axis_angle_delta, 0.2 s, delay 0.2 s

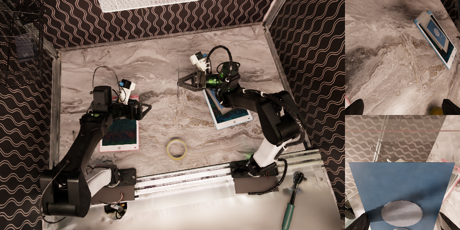R 338 -11 203, 3 100 1, 33 0 -94, 76. L 283 156 128, 37 -71 -60, -47 -70 54, 91. Camera -25 36 918, 31 -1 -95, -7 -100 -2

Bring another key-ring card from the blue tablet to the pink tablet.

right position: -0.8 0.4 2.6; rotation: 0.49 -0.74 0.47 5.3; gripper: 7.2
left position: 1.8 -4.2 6.0; rotation: -0.99 -0.10 -0.03 23.3; gripper: 9.2
